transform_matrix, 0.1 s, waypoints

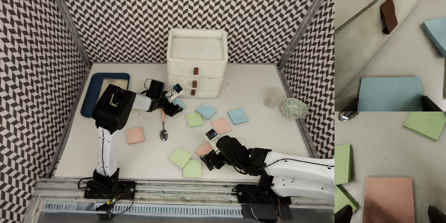R 161 -107 41, 51 44 -74, 65 -76 0, 94. L 427 39 15, 41 -65 -64, -84 -54 1, 75. Camera -198 47 859, 57 4 -82, 3 -100 -2
right matrix: 0.566 0.648 0.510 0.161 0.480 -0.762 0.435 -0.107 0.671 -0.002 -0.742 0.041; gripper: 0.094
left matrix: 0.349 -0.844 0.407 0.427 -0.539 -0.536 -0.649 0.039 0.766 0.007 -0.642 0.015; gripper: 0.075

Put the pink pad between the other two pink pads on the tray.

right matrix: 0.565 0.645 0.514 0.161 0.476 -0.764 0.436 -0.107 0.674 -0.001 -0.739 0.041
left matrix: 0.341 -0.845 0.412 0.427 -0.524 -0.534 -0.663 0.040 0.780 0.010 -0.625 0.033; gripper: 0.034
